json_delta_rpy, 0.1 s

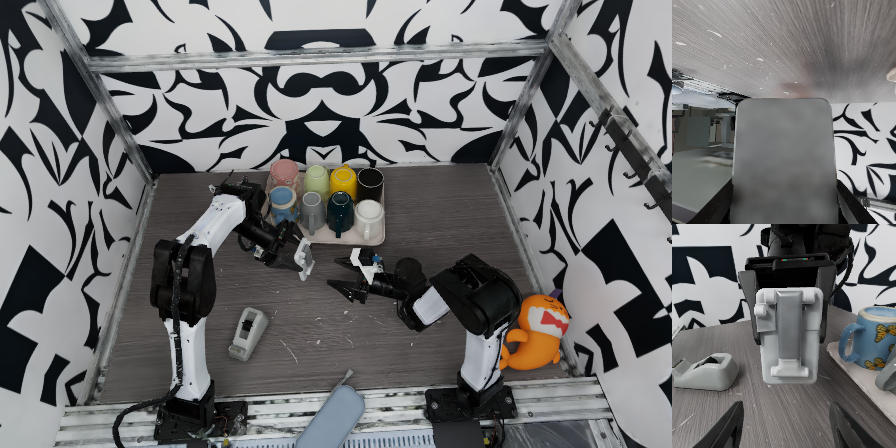R 293 -11 127, 34 94 -3, 94 -34 -3, 61. L 328 68 148, -30 -79 -53, 94 -35 -1, 65. Camera -161 16 983, 57 -3 -82, -6 -100 0

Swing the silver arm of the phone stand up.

{"right": {"position": {"x": -0.3, "y": -0.2, "z": 0.4}}, "left": {"rotation": {"roll": 0.0, "pitch": -0.1, "yaw": 0.1}, "grip": 0.57}}
